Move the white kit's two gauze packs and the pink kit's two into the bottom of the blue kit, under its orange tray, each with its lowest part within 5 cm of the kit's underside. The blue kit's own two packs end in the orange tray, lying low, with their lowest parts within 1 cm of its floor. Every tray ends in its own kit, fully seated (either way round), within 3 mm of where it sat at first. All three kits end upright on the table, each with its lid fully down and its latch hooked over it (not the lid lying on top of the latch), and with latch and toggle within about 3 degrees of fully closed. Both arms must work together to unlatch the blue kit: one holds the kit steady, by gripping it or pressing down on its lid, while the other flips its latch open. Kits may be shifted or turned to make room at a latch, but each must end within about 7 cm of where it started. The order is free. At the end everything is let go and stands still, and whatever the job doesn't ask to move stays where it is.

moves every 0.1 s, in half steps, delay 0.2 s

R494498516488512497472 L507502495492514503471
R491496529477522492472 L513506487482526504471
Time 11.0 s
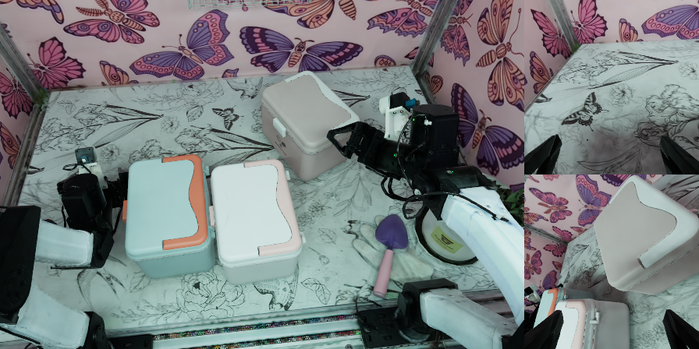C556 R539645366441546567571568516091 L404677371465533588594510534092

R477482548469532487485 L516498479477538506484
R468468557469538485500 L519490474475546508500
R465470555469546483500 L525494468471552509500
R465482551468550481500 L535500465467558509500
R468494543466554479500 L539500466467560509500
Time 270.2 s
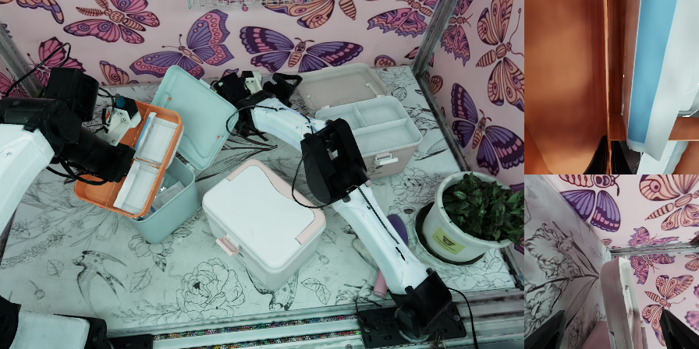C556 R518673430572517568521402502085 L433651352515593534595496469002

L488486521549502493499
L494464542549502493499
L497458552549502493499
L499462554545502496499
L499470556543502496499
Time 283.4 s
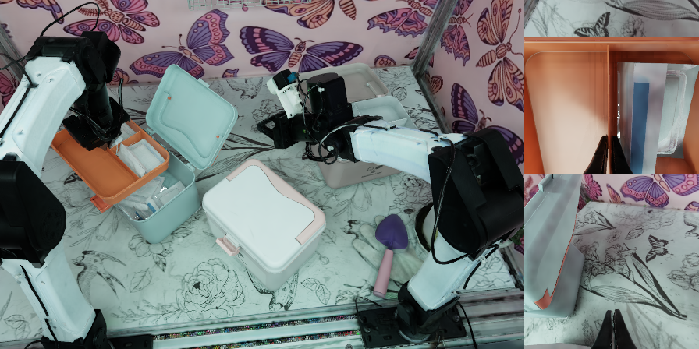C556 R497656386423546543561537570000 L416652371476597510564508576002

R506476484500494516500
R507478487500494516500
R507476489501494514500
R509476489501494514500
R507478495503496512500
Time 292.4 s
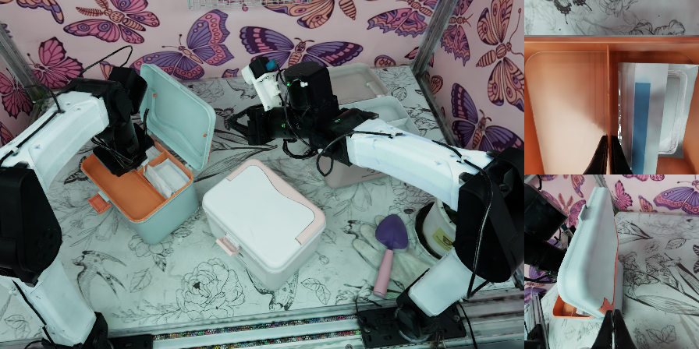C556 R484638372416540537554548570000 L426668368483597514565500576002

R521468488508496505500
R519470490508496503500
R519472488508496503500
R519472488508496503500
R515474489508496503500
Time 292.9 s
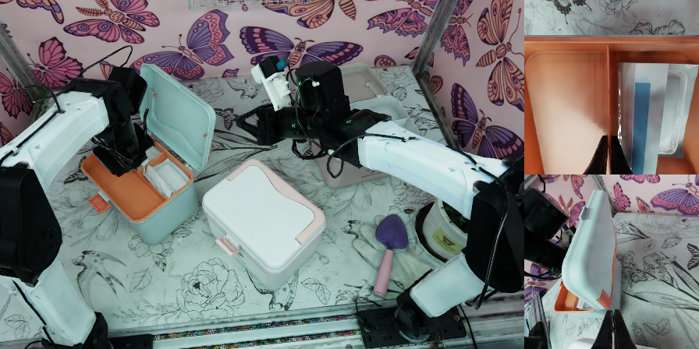C556 R488636371416539538554548569000 L426668368483597514565500576002

R509476491508496503500
R505480490508494503500
R503482490508494503500
R503482490508496503500
R503480492508496503500
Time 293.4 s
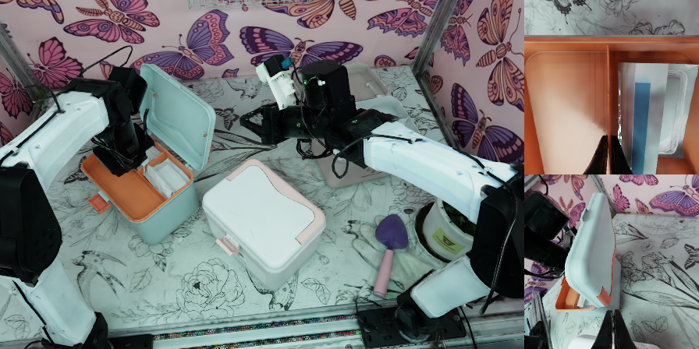C556 R489635371416539538554547569000 L426668368483597514565500576002

R503478494508496503500
R500484496506496503500
R500492500
R498496502
R498496502
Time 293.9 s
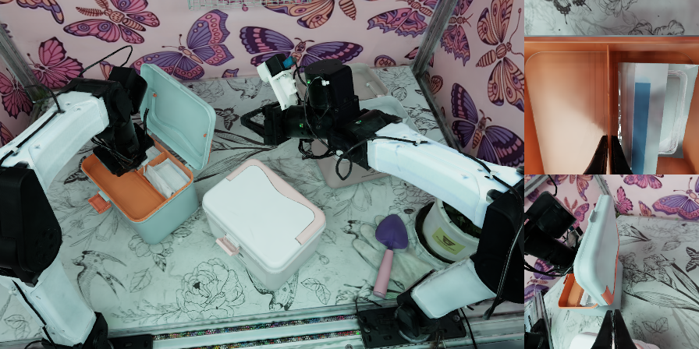C556 R490633370415537538552546572000 L426668368483597515565500576002

R498496502
R500496502
R500496502
R500496502
R500496502
R500496502
R500496502
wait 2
R478506518502502502500
R457516534504504502500
R440528542
R432542542498504500500
R433542532494504497500
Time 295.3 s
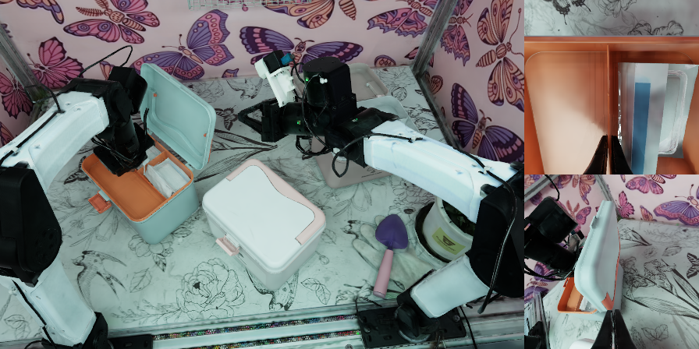C556 R487633373415535538551545573000 L426668369483597515565500576002

R435534528494506497500
R443512509496506498500
R453496491496506498500
R462488480496506500500
R468490479496506498500
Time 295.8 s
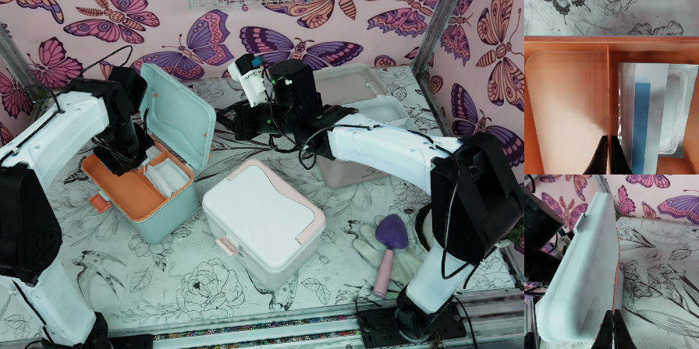C556 R476638377415537537551545573000 L426668369483597515565500576002

R468494473494504497500
R463488464496498500500
R469490467
R478496476
R488502483
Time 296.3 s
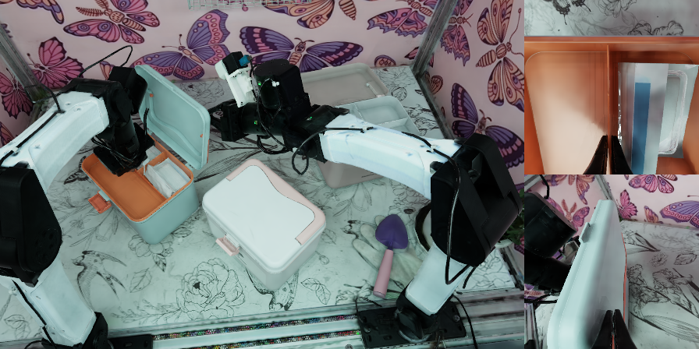C556 R471635374416536540553544573000 L426668369483597515565500576002

R487502485
R507510487492496497500
R527516489492494497500
R552510483492494497500
R567504474492494497500
R569498476494498495500
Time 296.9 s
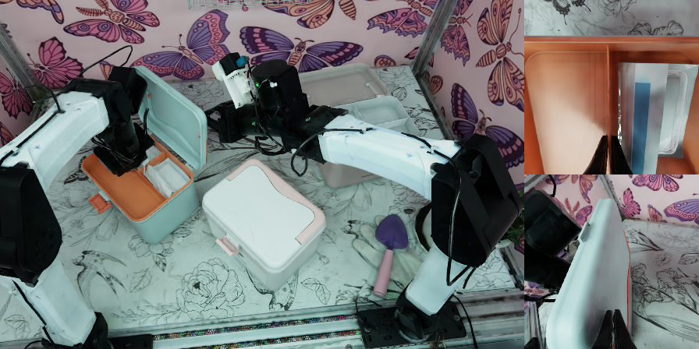C556 R471635373415536538552545573000 L426668369483597515565500576002

R552500479496496496500
R540510482496498496500
R538520486495498493500
R535524489495500493500
R531518491497500494500
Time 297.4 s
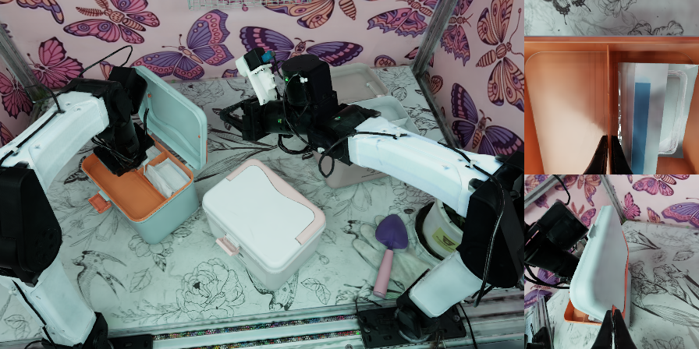C556 R481630370414535537550546573000 L426668369483597515565500576002

R529514491
R527516493496500496500
R527516493
R527518493496502496500
R521518492
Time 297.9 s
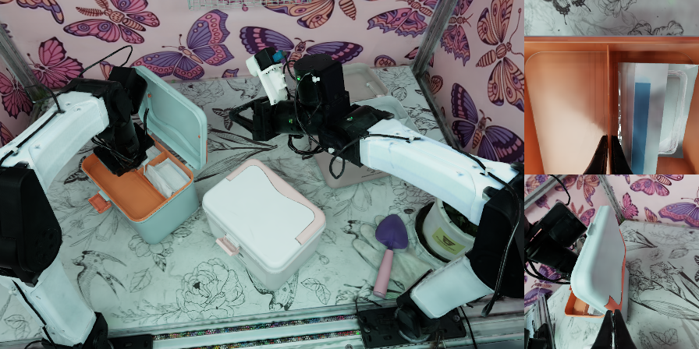C556 R485629369414535538551546573000 L426668369483597515565500576002

R517520494496500496500
R513522495497500494500
R510526497497500494500
R510526497497500494500
R510524497497500494500
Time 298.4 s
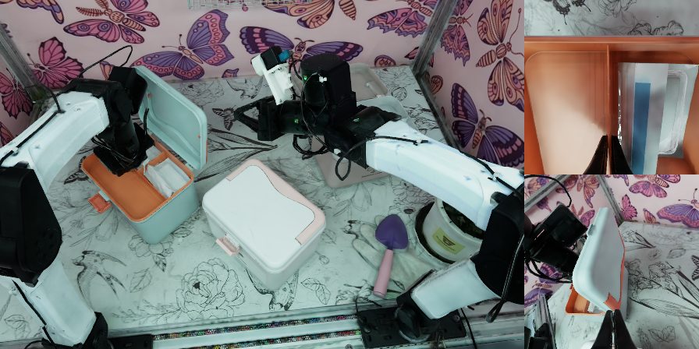C556 R487628369414534539551546573000 L426668369483597515565500576002

R508520497
R504510498
R502504498
hold
hold
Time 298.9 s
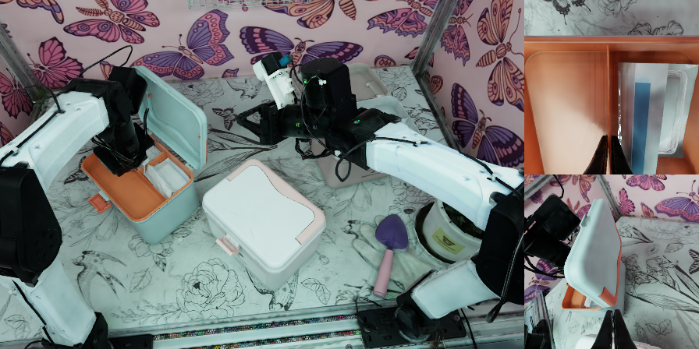C556 R488631369415537538552546572000 L426668369483597515565500576002

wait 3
L500500500498500500517
L500500500498500500517
L500500500498500500513
hold
hold
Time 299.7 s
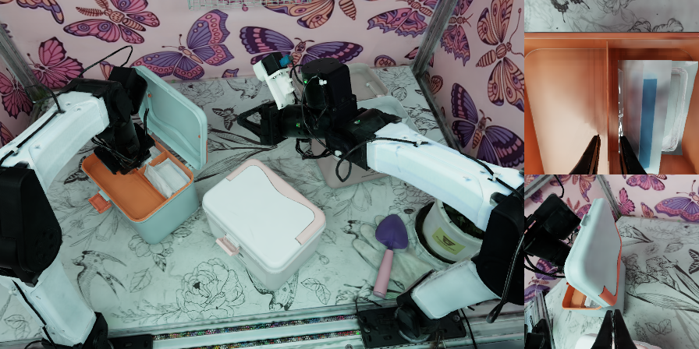C556 R488631368415537538552545572000 L427668368484598515565499576018

L498500504
L498498504
L498498504
L497478494498500502500
L496458484492500501500
L494434479492500501500
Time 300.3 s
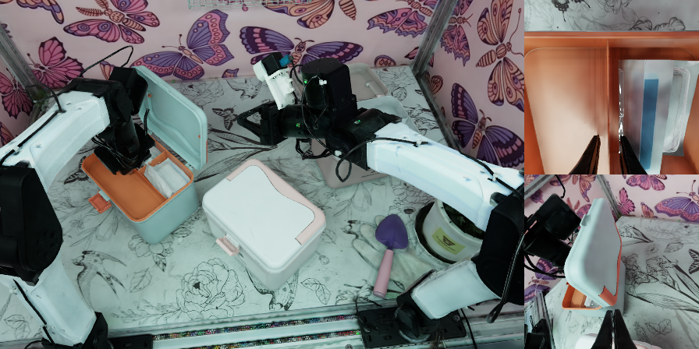C556 R488631368415537538552545572000 L427668368483598514565500576018

L491426473492502501500
L484420474496500502500
L482416480500500500500
L486440483
L486468483
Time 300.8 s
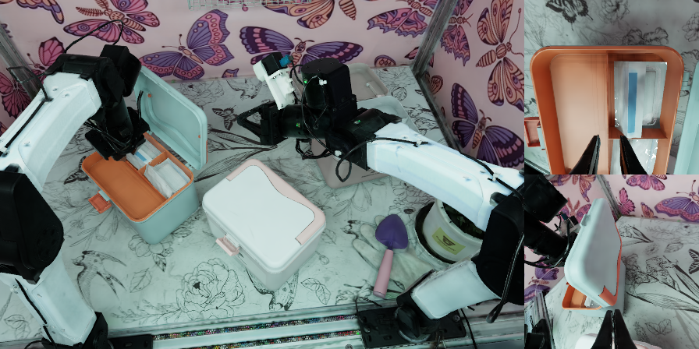C556 R488631368415537538552545572000 L427655369484598515565499576018

L486494479494500501500
L488496483
L489494487
L489494487
L491494489
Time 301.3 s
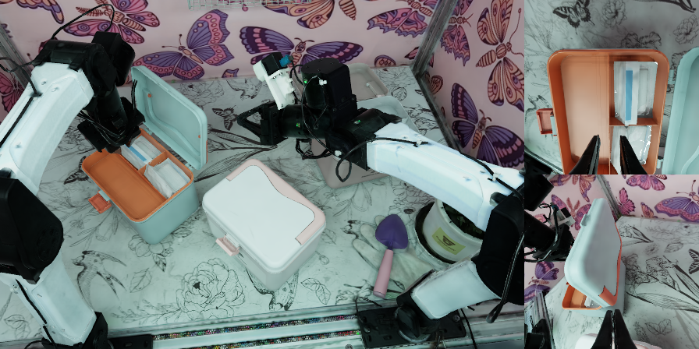C556 R488631368415537538552545572000 L426650369484597516565498576018

L493494491
L497494494
L499494494
L498494496
hold
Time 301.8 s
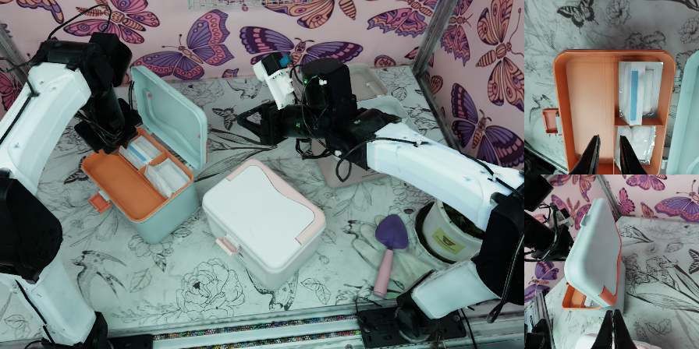C556 R488631368415537538552545572000 L425650367484598515565499576018

hold
hold
hold
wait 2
R511514515503508486540 L507490507502516500482
R521528528507516473540 L513476513504532502482
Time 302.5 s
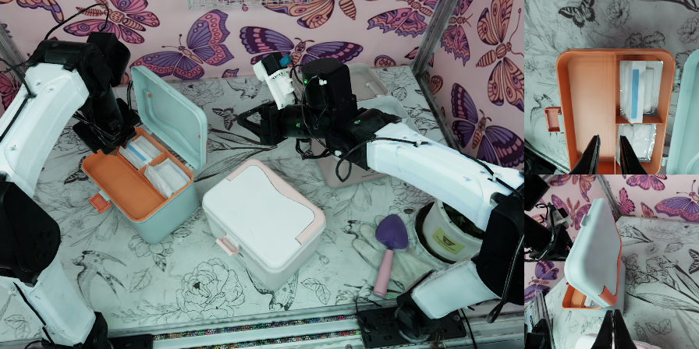C556 R488631368415537538552545572000 L425649367484598515565499576018

R530534543510522459540 L520458522510542501495
R535532554515526451540 L529442529516548500500
R536532560517526447538 L535438531518552500500
R541538558517526443518 L537438530518554500500
R543540558516526439500 L542436528518556500500
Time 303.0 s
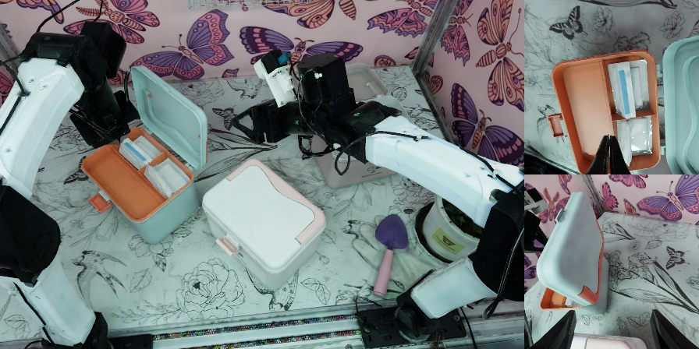C556 R492634373425547547564533569074 L426644369486597522577497564000

R543536556516524439500 L544436528520556500500
R539532556516524439500 L546438528520556502500
R539530554516524439500 L547440529520556502500
R537528556516524439500 L549442529522556502500
R537526556514524439500 L551448533522556502500
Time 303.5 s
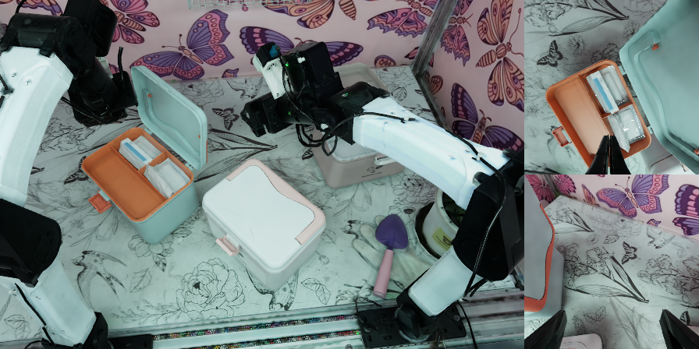C556 R498638384450561561579504561085 L431632373494593536593492537000

R537526556514524441500 L553456535520556502500
R537524556516524441500 L558454542522556502500
R537526554516524441500 L562460546522556502500
R535524556516526439500 L566470546522556504500
R535520556516526439500 L568478549522556504500
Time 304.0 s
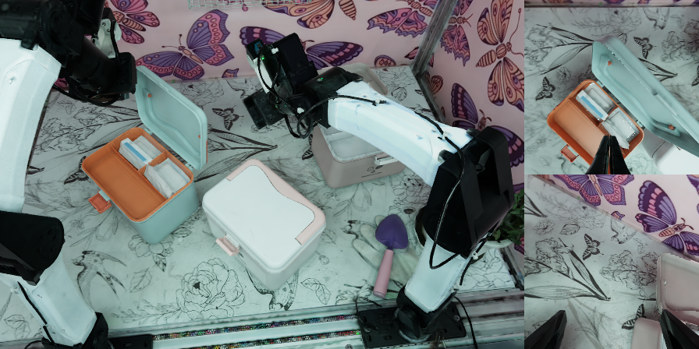C556 R502643395479567571583474549085 L438620377505587549599491506000

R535518556516526439500 L571478553522556504500
R535516554514524439500 L574482563526558504500
R535516552514524439500 L578488566526558504500
R535514552514524439500 L578502564522558504500
R535514550514524439500 L580506568524560502500
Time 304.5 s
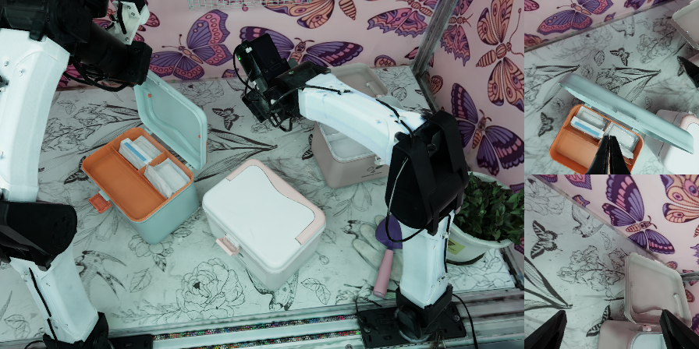C556 R506647406509562578576445535085 L446616383517583553597496475000

R533510549516524437500 L576518568520556502500
R531508549516524437500 L574526565518552502500
R531506549516526437500 L569538559512542501500
R531504549516526439500 L561548552506534499500
R532502547516530439500 L554554543498524498500
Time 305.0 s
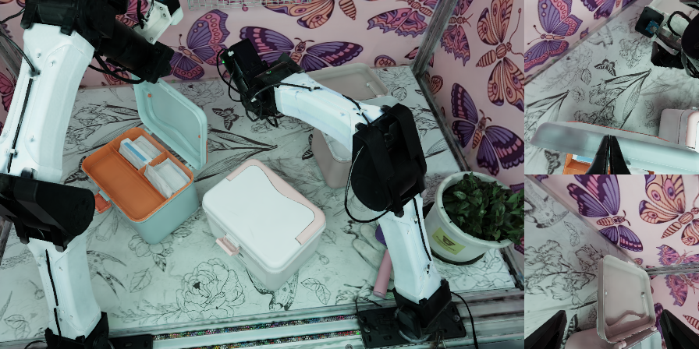C556 R510651417535549580558421522085 L455620391530581551585502447000

R534502541516532439500 L546558541494516497500
R535518535513534445500 L541542532496512496500
R540536526511534451500 L535524517498510496500
R534550519507530465500 L531506511503508494500
R527552513506524474500 L529500511505508494500
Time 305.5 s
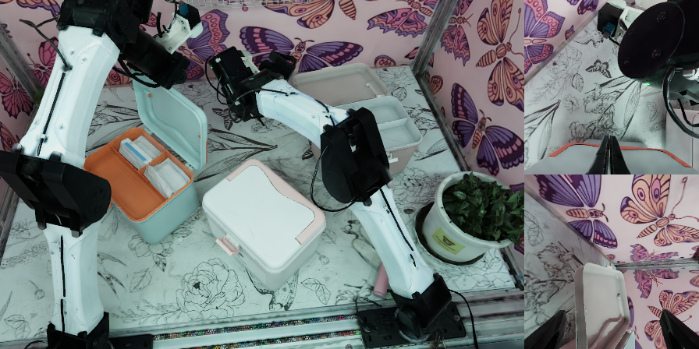C556 R512656427557528577534406509085 L460631396532584544580501440000

R519544508508520483500 L529500511505508494500
R516536502507516489500 L529500511505508494500
R514530499507514491500 L525500512505506494500
R515528495505512490500 L517502514504504496500
R516526496503512488500 L507502513
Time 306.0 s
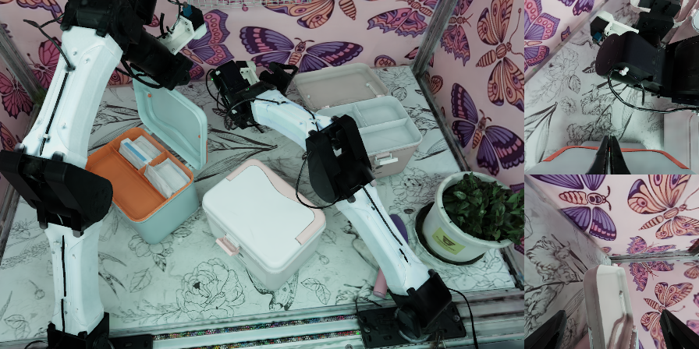C556 R515665430566521572526404505085 L462631396534583544578501438000

R516526496501510488500 L501502508
R515528495501510488500 L500500504
R515528493499510488500
R515532493499510488500
R513528493499508488500
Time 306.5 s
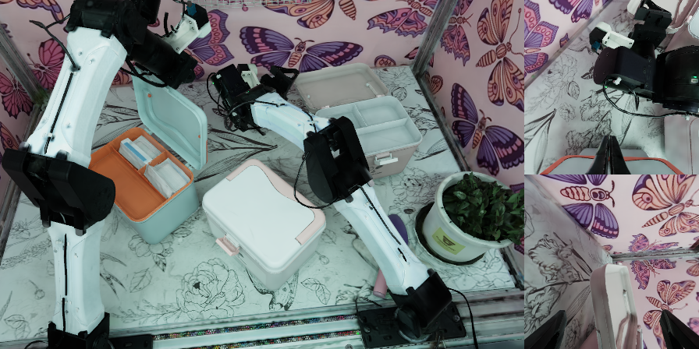C556 R516668431568520571525403504085 L463631398536582545577501437000

R513520493501508488500
R513514493501508490500
R513510493501508490500
R513510493501508490500
R513510493501508490500
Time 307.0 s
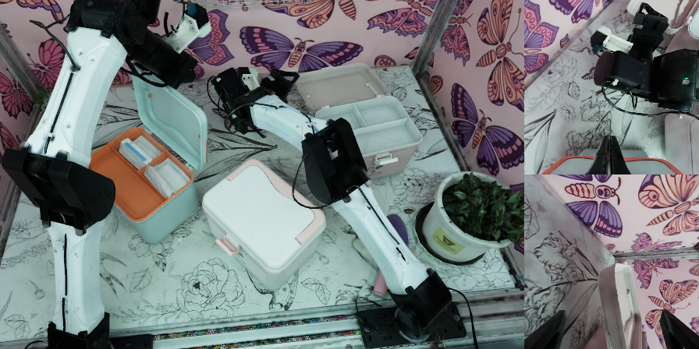C556 R516671431568521570525403504085 L463631398536582545577501436000

R511510493501506490500
R507508495501504492500 L498496498
R504502496 L498496498
L498496498
L498496498
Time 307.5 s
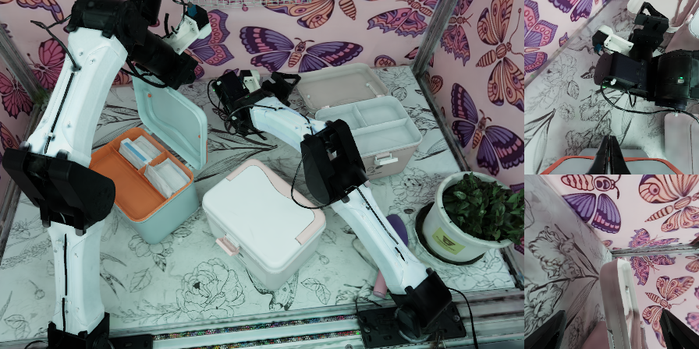C556 R517672430571517568522402502085 L463631398536582544577500436000

hold
L498496498
L498496500
R498496500 L498496500
R498496500 L498496498
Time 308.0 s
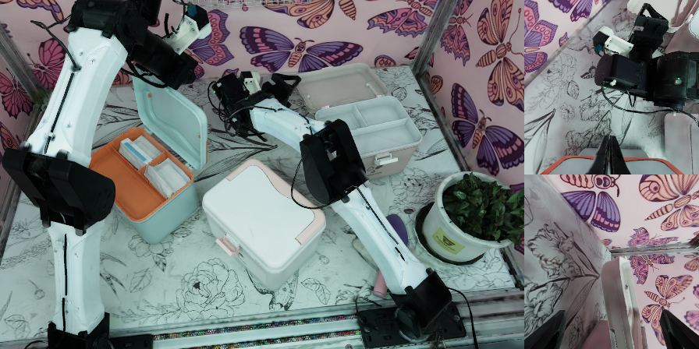C556 R518673430571516568521402502085 L463631398536582544577500436000

R498494500
R500494500
R498496500
R500496500
R498494500
R498494500
R498494500
R498494500
R498494500
R498494500
R500494502
R500494502
R498494502
R498494502
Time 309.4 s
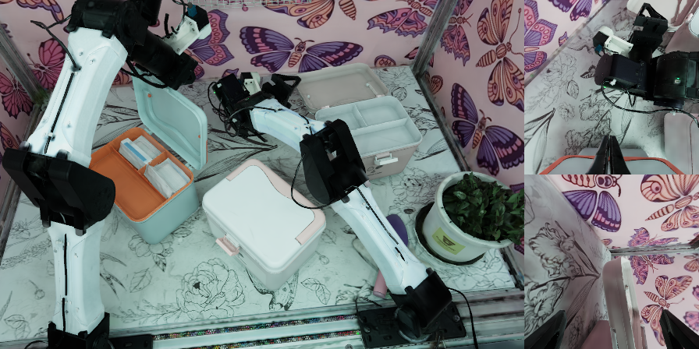C556 R518673430571517568520402503085 L463632397536582544577500436000

R498494502 L489496487
R500496502 L476496474498502500500
L467496463
L463494466498504500500
L453498463
L448504457
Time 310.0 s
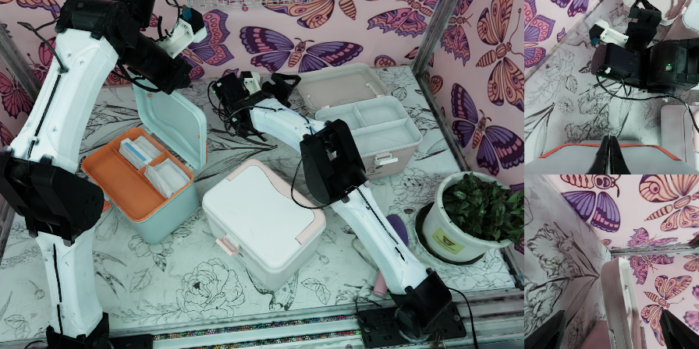C556 R518673430571516568520402503085 L461629392536583543576501435000

L441514444494504499500
L434518437
L443522448494502501500
L446538453494502501500
L448550453494504499500
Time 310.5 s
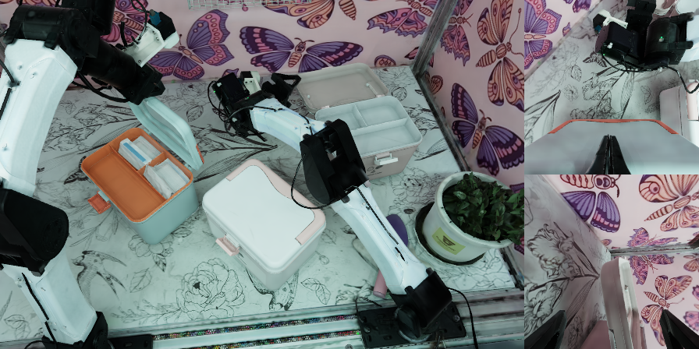C556 R518673430571516568520402502085 L450625381537581545576502435000

L452554455492504499500
L452560455492502501500
L456564460494504499500
L461562462494504499500
L459560464
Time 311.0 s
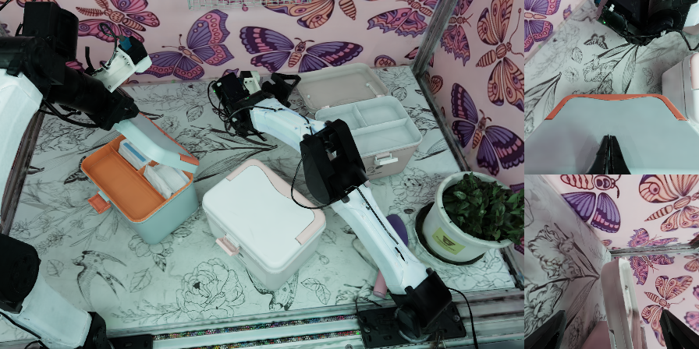C556 R517673430571517568521402502085 L439630370536582545576503435000

L461562466498502496500
L465560469
L468562473
L474562479
L474574475498502496500
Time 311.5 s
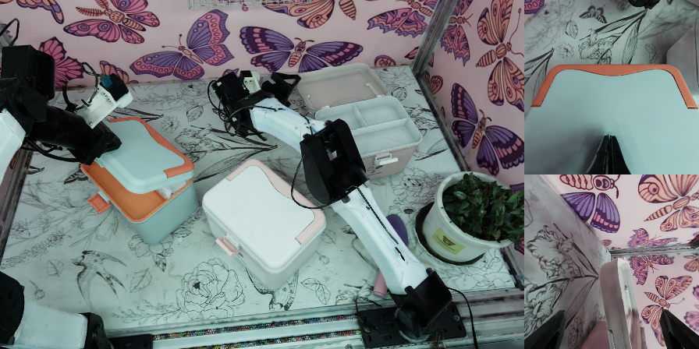C556 R517672430571517568521402502085 L430641361534584543577502436000

L474580473496500496500
L484568480
L491552491
L500534502
L501530506501502494500
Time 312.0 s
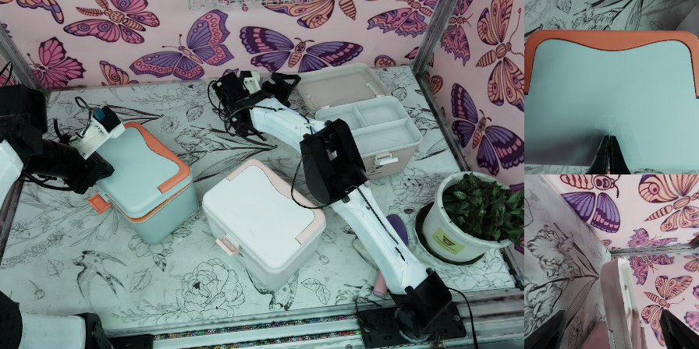C556 R517673430571517568521402502085 L424653354533585542578500437000

L504530502499500494500
L506534499497500492500
L506530499495500491500
L504528496493500493500
L499510472485504493500
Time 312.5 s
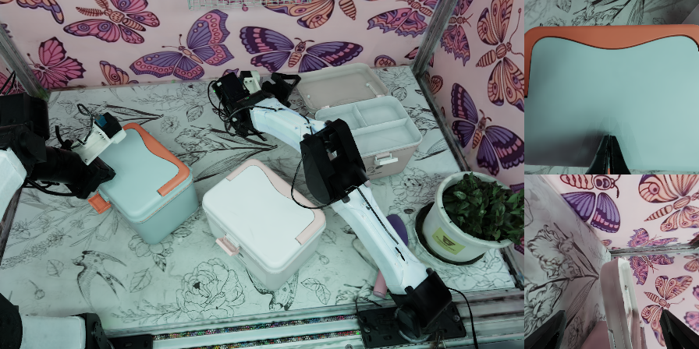C556 R517673430571517568521402502085 L424656354533583544577502436000

L493492445480510494500
L478482438480508496540
L473476441484506498540
L476480452488504499540
L482488460488504497523
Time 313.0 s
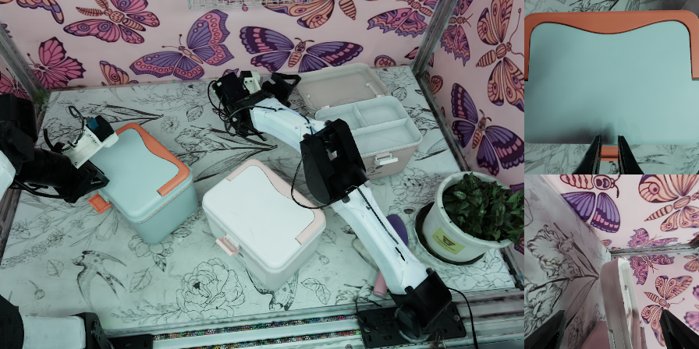C556 R517673430571517568521402502085 L420653349533586540576501435027

L489498471490504497516
L490502477490502495505
L490504479492500495500
L488502483492498495500
L487502485494498497500
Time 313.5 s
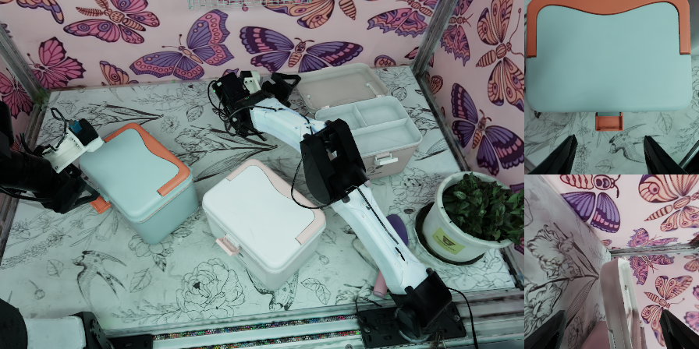C556 R517673430571517568521402502085 L416650344532587537576501434062

L489502487494498497500
L487504487494498497500
L487504487494496497500
L491504489494498497500
L497504492494498495500
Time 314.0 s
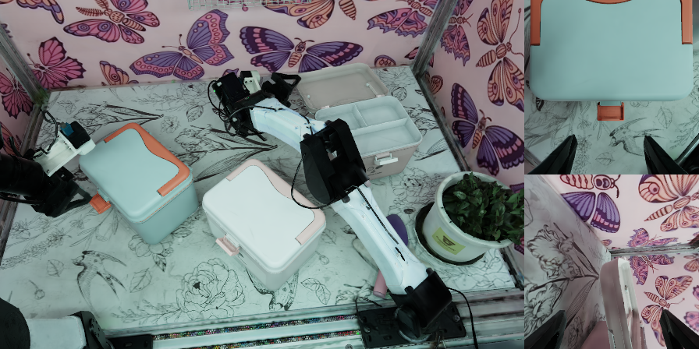C556 R517673430571517568521402502085 L413649342530588537576501436062

L501506494494500495500
L500506496494498495500
L500506496494498495500
L500506496494498495500
L500506498494498495500
L500506498
L500506500
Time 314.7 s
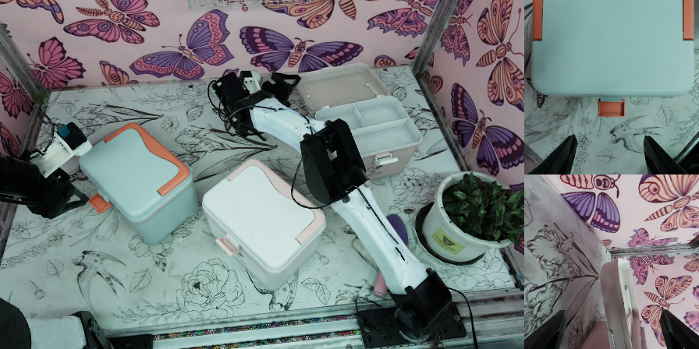C556 R517673430571517568521402502085 L412649341530588537577501436062

L502506502
L502504502
hold
hold
hold
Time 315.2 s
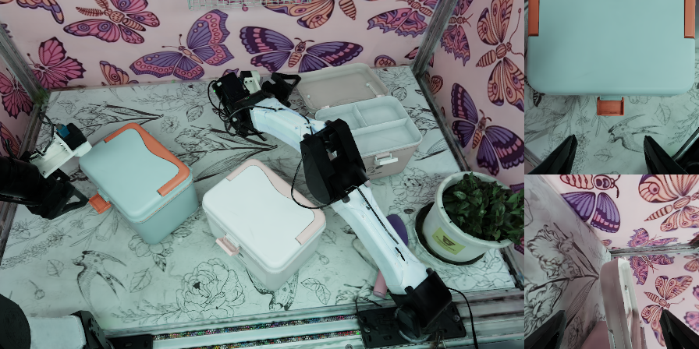C556 R517673430571517568521402502085 L412650341531588535577499436062

R522500506500504500500 L507500511515504491511
R545502514498510500500 L510502521528508483511
R564500520502514502500 L510512521539508474506
R576496523508518505500 L510516521545508472500
R559478516519518510500 L508516519549506473500
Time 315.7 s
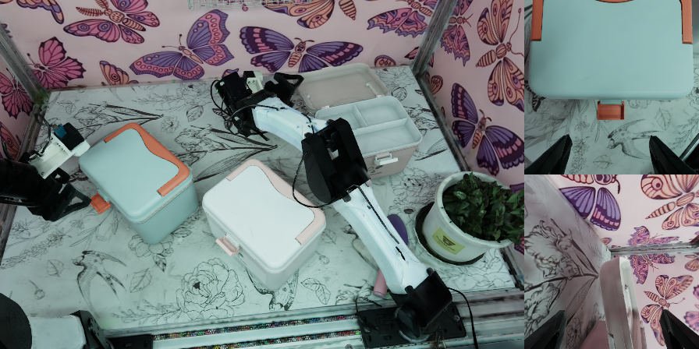C556 R521673431573517566520402503085 L412651342536585539577497436072

R535452507533516517500 L508516521551506475500
R512426497544512522500 L504526518544504476500
R501408490552510525500 L504534516538502478500
R502406480556512527500 L506536517530502485500
R506402474559512530500 L508536519523502490500
